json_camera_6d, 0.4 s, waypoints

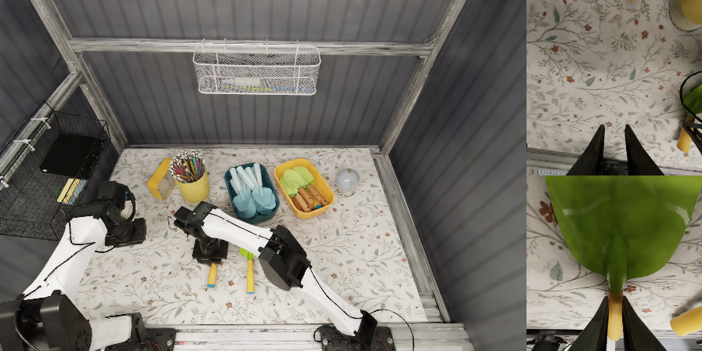R -160 284 885, -1 74 67, 100 1 0, 19. L -382 191 828, -3 43 90, 98 -15 10, 28. Camera 893, 0 -62 -79
{"right": {"position": [-0.160, 0.284, 0.885], "rotation": [0.005, -0.673, 0.740, 1.000, 0.008, 0.001], "gripper": 0.019}, "left": {"position": [-0.382, 0.191, 0.828], "rotation": [-0.175, -0.892, 0.417, 0.984, -0.146, 0.101], "gripper": 0.028}}

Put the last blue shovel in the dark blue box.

{"right": {"position": [-0.158, 0.290, 0.886], "rotation": [0.010, -0.662, 0.750, 1.000, -0.002, -0.015], "gripper": 0.000}, "left": {"position": [-0.379, 0.190, 0.823], "rotation": [-0.165, -0.901, 0.402, 0.986, -0.150, 0.067], "gripper": 0.028}}
